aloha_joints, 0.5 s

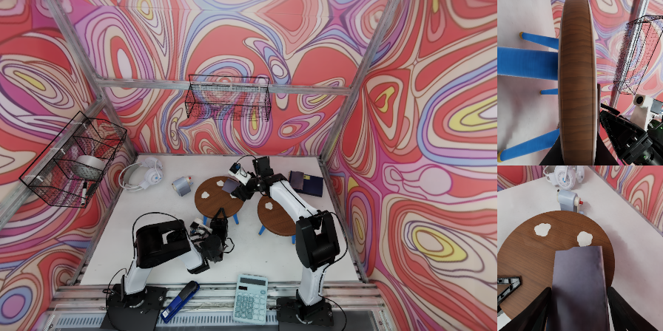R joints 26 108 87 -29 -29 -30, 408 -19 178, 29 68 -67, 92 -40 -1, 68. L joints -63 119 35 86 -63 -88, 313 38 125, 100 3 0, 0 0 100, 20. Camera -117 -80 915, 67 2 -74, 7 -100 4
[-1.096, 2.074, 0.606, 1.502, -1.107, -1.540, 0.22, 0.461, 1.887, 1.517, -0.513, -0.511, -0.518, 0.73]

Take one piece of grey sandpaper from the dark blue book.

[-1.096, 2.074, 0.606, 1.502, -1.107, -1.540, 0.00, 0.458, 1.864, 1.417, -0.351, -0.545, -0.527, 0.61]
